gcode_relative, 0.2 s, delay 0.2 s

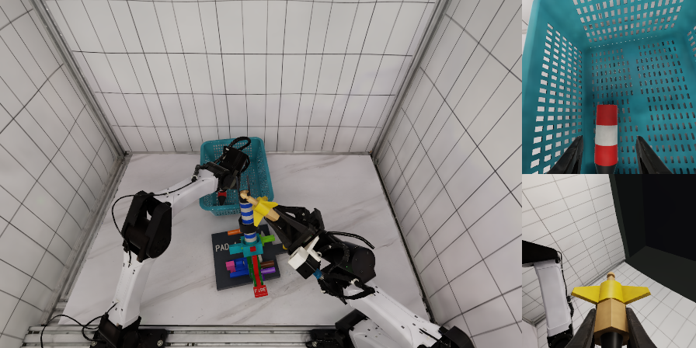R 175 -89 404, 21 81 55, 25 -59 77, 25. L 520 74 99, 64 16 -75, 5 -99 -16, 46. Camera -123 -60 886, 65 0 -76, 0 -100 0

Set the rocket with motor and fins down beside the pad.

T1 G91 G1 X0.0 Y0.0 Z0.0 A0.0 B0.0 C0.0 S14.1
T2 G91 G1 X-2.6 Y0.6 Z-5.9 A-0.2 B0.8 C-0.3 S46.6
